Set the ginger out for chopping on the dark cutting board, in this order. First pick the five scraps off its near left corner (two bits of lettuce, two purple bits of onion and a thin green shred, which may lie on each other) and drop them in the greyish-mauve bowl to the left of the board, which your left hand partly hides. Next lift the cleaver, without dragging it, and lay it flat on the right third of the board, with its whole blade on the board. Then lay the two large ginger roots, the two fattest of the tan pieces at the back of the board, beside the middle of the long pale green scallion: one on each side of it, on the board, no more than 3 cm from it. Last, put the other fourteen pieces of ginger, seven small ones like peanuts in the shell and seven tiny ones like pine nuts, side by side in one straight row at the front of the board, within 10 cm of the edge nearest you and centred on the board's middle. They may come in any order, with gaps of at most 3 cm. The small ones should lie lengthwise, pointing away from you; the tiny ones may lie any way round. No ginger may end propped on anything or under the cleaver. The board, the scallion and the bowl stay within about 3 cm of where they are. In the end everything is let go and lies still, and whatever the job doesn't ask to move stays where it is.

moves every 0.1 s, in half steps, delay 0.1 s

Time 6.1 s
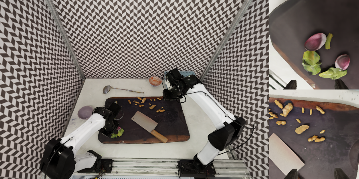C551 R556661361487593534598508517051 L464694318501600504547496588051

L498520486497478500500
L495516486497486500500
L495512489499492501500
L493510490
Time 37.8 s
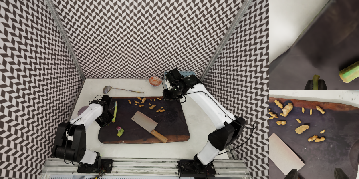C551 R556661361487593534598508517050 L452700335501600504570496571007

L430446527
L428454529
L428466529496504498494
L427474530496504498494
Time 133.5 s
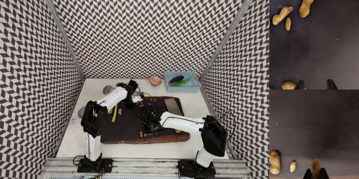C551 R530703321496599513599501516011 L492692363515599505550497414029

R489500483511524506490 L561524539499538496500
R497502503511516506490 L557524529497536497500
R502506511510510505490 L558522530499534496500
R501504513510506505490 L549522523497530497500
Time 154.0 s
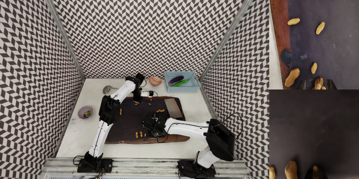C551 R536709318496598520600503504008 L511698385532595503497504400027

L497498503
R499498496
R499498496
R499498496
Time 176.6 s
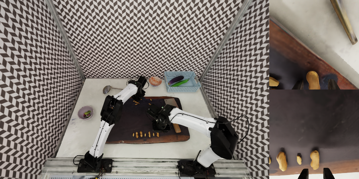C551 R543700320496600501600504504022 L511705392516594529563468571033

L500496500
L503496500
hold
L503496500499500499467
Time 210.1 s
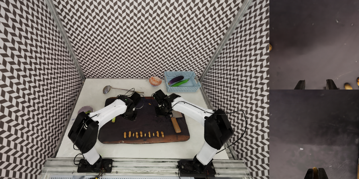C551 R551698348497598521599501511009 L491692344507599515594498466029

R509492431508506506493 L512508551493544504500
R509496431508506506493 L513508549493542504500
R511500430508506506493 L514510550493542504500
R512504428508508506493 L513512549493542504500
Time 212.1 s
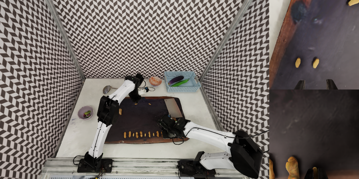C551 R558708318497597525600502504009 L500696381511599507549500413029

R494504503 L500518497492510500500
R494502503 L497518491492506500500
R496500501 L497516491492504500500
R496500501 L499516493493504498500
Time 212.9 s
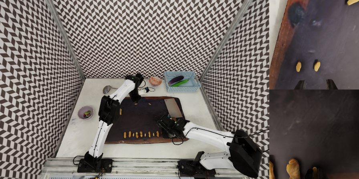C551 R558709319496597525600503504009 L500697382512599504545498411029

L500504497
hold
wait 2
R500500500500500500514 L501514499501504501500
R500500500500500500509 L504528499501508501500
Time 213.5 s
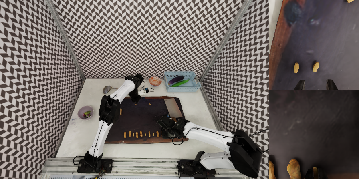C551 R558709319496597526600503504009 L500698381512599502545496411029

R500500500500500500507 L504540499503508500500
L506542503503506500500
R500490500 L508534506504504499500
R500482500 L510522510506502497500
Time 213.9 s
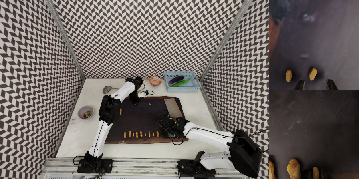C551 R558709319496597526600503504018 L499704380511599500542495410029

R500472500 L507518507506502497500
R499464501 L506512503
R496460504 L506506503
R497464503 L507500504
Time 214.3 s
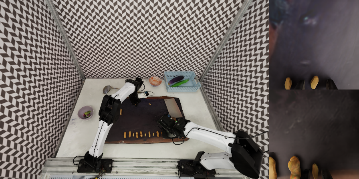C551 R558707319496597526600503504018 L499706381512599501542496409029

R499468501 L507500504
R500468500 L506500503
R499468501 L504500502
R497470503
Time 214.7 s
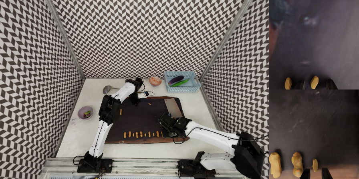C551 R558704319497597526600502504018 L500706381512599501542496409029

R497478503
R497482503
R497484503
R496484504
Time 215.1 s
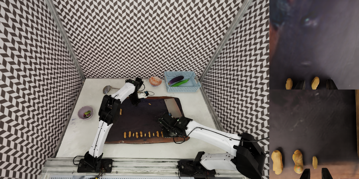C551 R558703318497597525600502504018 L500707381512599502542496409029

R496484504
R496486504
R499492501
hold
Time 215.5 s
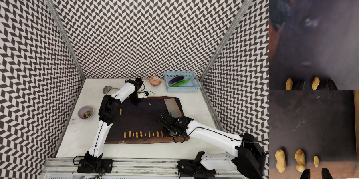C551 R557701319496596526600503504018 L500707381512599502542497409029

hold
hold
hold
L500500500499500501472
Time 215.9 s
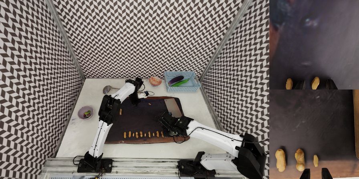C551 R558701319496596526600503504018 L500707381512599502542497409029

L500500500499500501472
L500500500499500501488
L499500499499500501492
L499500499499500501492
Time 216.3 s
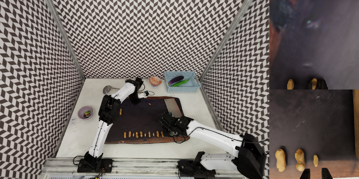C551 R558701319496596526600503504018 L500707381513599502542497409009

L499500499499500501492
L497490500
L499482501
L499462501
L499446499
L494450481499486501492
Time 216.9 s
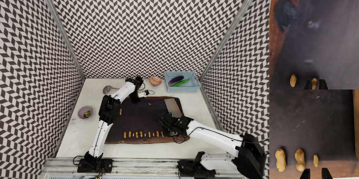C551 R558701319496596526600503504018 L500703382513599503542497409009

L484460463497472503492
L472468435496460504492
L470452421501454501492
L485442443509460497492
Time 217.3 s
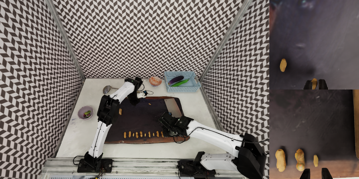C551 R558701319496596526600503504018 L496702375509600497552493415009

L490444452514458495492
L488456449514454495492
L486472450509460497492
L485470446509458497492
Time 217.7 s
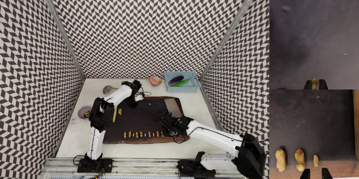C551 R558701319496596526600503504018 L493697363508600499567494426009

L485470446513454496492
L483476450509460497492
R492494518497488500510 L482476446511458498492
R486486535494476497510 L482480446511454498492
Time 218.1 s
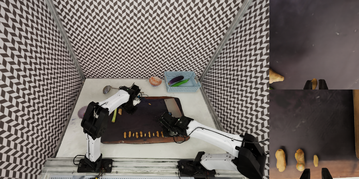C551 R557700319496596526600503505020 L490695353507600501579495439009

R486488535494474497506 L480486447509462497492
R483494546493468496500 L483484453510462496492
R478498553489464494500 L484488457511460498492
R472496567489460494500 L479494448510460499492
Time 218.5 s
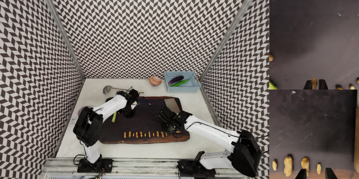C551 R555697327495597526599501514027 L487695344507600503588496453009

R469496573489458497500 L481496444510458499492
R469500570489454497500 L478496444511456498492
R472504564487456495500 L478498447511456498492
R471510566487454495500 L478502447511456498492
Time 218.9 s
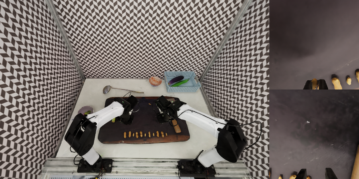C551 R550694341493597523595500530027 L484696333505600505595497469009

R471512566486454497500 L478506447511456498492
R472512564487456498500 L478510447509458497492
R474516566487456498500 L480512455509458497492
R472520564487456498500 L483512464511458498492
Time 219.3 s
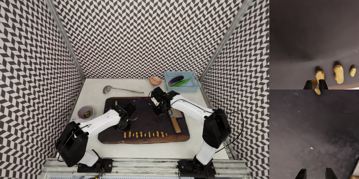C551 R546694355492598519588498547027 L480698323504600506599497487009

R474524563486456497500 L484514471511460498492
R474528560486456497500 L488516484510470499492
R478530553484460498500 L493518498510480499492
R483530543486464500500 L497518506510488499492
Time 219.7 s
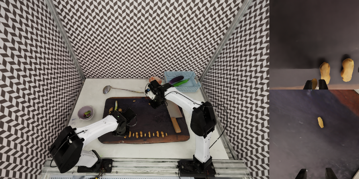C551 R540694369490598516578498563027 L479701317503600508600497502009

R486530532486468500500 L498518504507492499492
R494528514486476500500 L498512504507494499492
R494528508486478500500 L498512504506496500492
R494530505487480501500 L497514503506496500492
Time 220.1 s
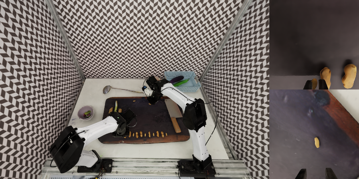C551 R537695378489598514569498572027 L479703317504599509600496505009

R494530508487480501500 L496514501504498502492
R497532508487482501500 L494514500
R496530507487484501500 L496512501504498502492
R497530506489484502500 L494512500
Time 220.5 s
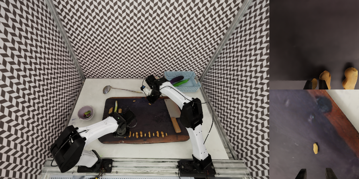C551 R536696381489599512564498577027 L479704318504599510600496505009

R496530504489486502500 L494510500
R497530503489486502500 L494510500
R497530500489490502500 L494508500
R500528494489492502500 L494506500
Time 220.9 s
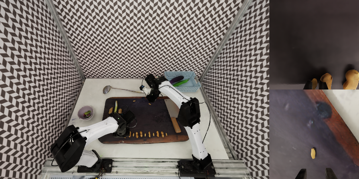C551 R535697383488599511559498580027 L479705318504599510600495505009

R502526493489496502500 L494506500
R502524493489496502500 L494506500
R502526493489496502500 L494504500
R502526493489496502500 L496500501
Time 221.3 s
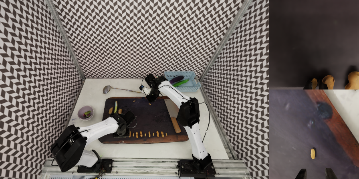C551 R535697383488599510558498581027 L479706317503599510600496505009

R502524493491498503500
R500516494494498503500
R499506496
R499504496
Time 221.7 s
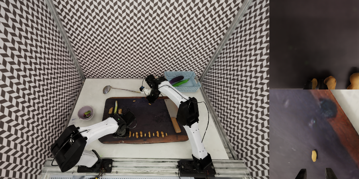C551 R535700383487599506557502582027 L478706318503599511600497506009

hold
hold
hold
hold
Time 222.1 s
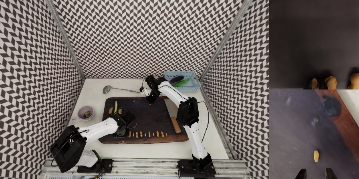C551 R535701382487599505557504582027 L478706318503599512600497506009

R500496503
R500496503
R500496503
R500496503
R501496501
R501496501
R501496501
R500496500
R500496500
R500496500
hold
R499502501500504500500 L500500500500500500514
R496510504 L500500500500500500509
R496516504500506500500 L500500500500500500507
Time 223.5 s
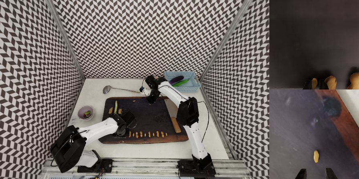C551 R535701382487599505557503582027 L478706318503599512600497506015

R496522504500508500500
R497536503499506499500 L500490500
R497544503 L500482500
R497534503 L501482499
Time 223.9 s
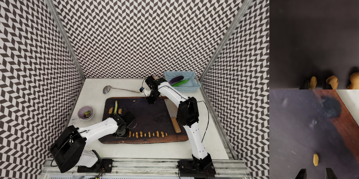C551 R535703382487599505559503581027 L478706317503599511600497506018

R497528503 L504474502
R497522503 L506472503
R497522503 L504470504
R497522500 L504472504
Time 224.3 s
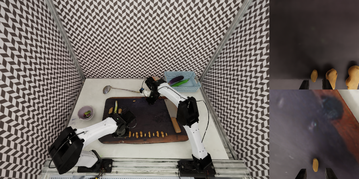C551 R535706383486599506559503581027 L478703317503599511600497505018

R497520500 L503474503
R499522499 L503474503
R500522497 L503474503
R500522497 L503478503
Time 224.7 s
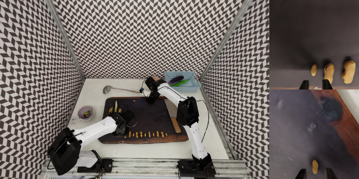C551 R535706383486599506559503581027 L478700317503599511600497505018

R500520497 L503484503
R500516500 L503488503
R500516500 L504490504
R499516499 L505490506
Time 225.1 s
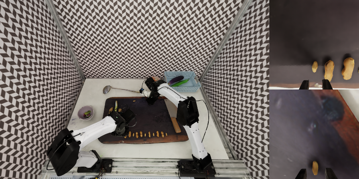C551 R535707383486599506559503581027 L478699317502599511600497505018

R499516499 L507492504
R501516499 L503496503
R501514499
R500506500
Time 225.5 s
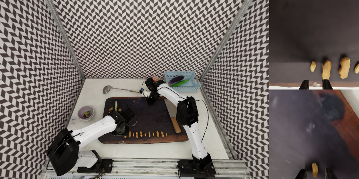C551 R535708383487599506560503580027 L478698318503599512600497505018

hold
hold
hold
hold
hold
R500502500
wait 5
R500500500500500500473
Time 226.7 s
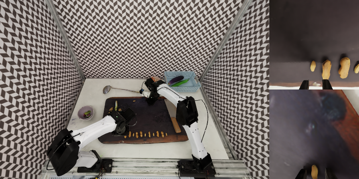C551 R535709383487599505560503580027 L478698318503599512600497506018

R500502500500500500473
R500500500500500500490
R500500500500500500493
R501502499500500500493
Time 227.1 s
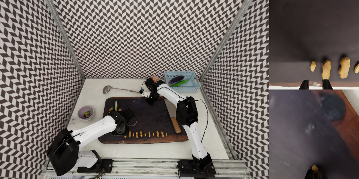C551 R535709383487599506560503580008 L478698318503599512600497506018

R501502499500500500493
R501492499
R501482499
R501462499
R499440501
R508436482501514501493
R518446458499526499493
R535458426496534498493
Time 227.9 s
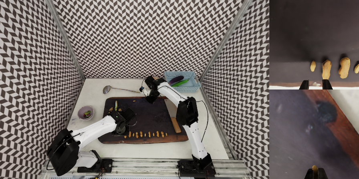C551 R536704382487599506562503578008 L478698318503599512600497506018

R534444425503536500493
R528432427510536505493
R511436462514528506493
R511450462514528506493
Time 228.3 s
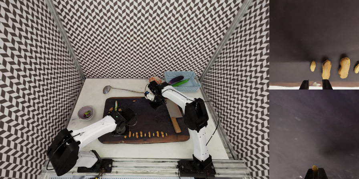C551 R543702367492600501574505567008 L478698318503599512600497506018

R517464454511530506493
R529470432508532503493
R529464429510536505493
R525462433514536506493
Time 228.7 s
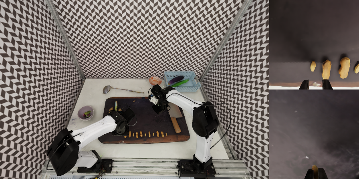C551 R548700356493600503583504556008 L478698318503599512600497506018

R525468436513538505493
R526476434513538505493
R529484434510538505493
R530488433510538505493
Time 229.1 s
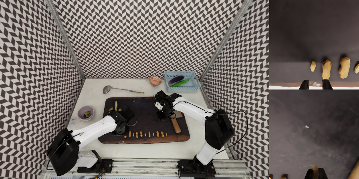C551 R553699342494600506591503541008 L478698318503599512600497506018

R530492433510538505493
R530496433511538503493
R529498434511538503493
R518494461511528503493
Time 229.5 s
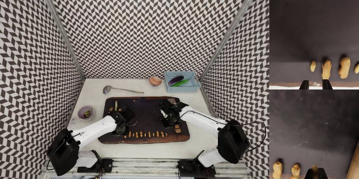C551 R559701328495600508597503525008 L478698318503599512600497506018

R517498468511528503493
R515502472511528503493
R517506468508528503493
R512500478508524503493
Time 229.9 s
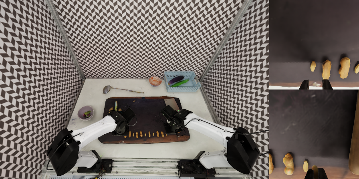C551 R562703320496599510599503512008 L478698318503599512600497506018

R503502494508516503493
R500506503508510503493
R498510507508504503493
R498510507508502503493
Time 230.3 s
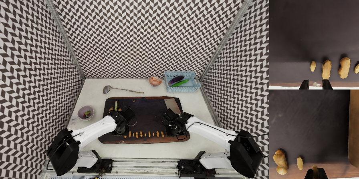C551 R563705317497599510600503505008 L478698318503599512600497506018

R497508508507502502493
R497508508507502502493
R497510508506500500493
R498508507506500500493
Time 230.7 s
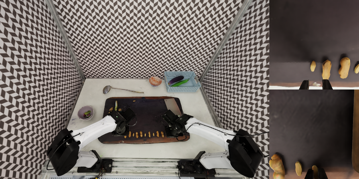C551 R563708317496599511600504504008 L478698318503599512600497506018

R498502507506500500493
R500500506
R500500506
R500500506
R500500506
R500498506
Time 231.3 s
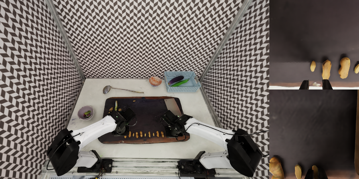C551 R563709317496599511600503504008 L478698318503599512600497506018

R500498506
R500498506
R500498506506500500514 L500486514506500500532
R500498506506500500509 L501470527508500500532
R500498506506500500506 L500450547511500500519
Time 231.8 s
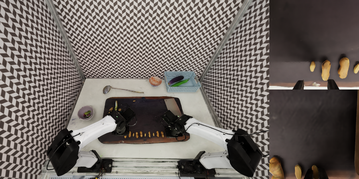C551 R563709318496599512600503504014 L479697318504599513600496506040

L493440556513500505500
L484442556510500507500
R501492501 L480444552510502510500
R500486500 L479444550508504512500
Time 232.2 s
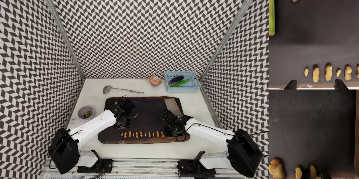C551 R563709318496599514600503504016 L481687328507598520599492507050

R501482499 L480446549508504512500
R500456500 L480434560510504510500
R497432500 L479426569510504510500
R497424511503500500534 L479424569511504509500
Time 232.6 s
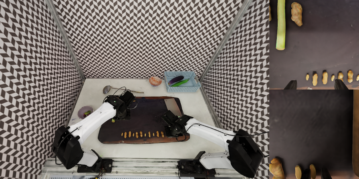C551 R563707319496599514600503504016 L481677338506596526599492507050

R498434518504500502534 L481432562510504510500
R504452516503500497519 L480446546508504512500
R503448527503500497500 L482456539505504511500
R500434544506500497500 L482464533505504511500
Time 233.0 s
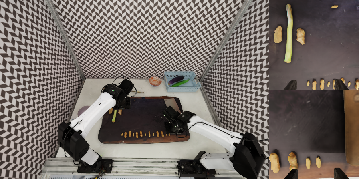C551 R561699322495598518600505504050 L481665349506594532599492506050

R498428554506498497500 L482468531507502510500
R498428557507496496500 L481482518504502510500
R501430554506496495500 L483492508501502510500
R504434548504496496500 L484500501500500508500
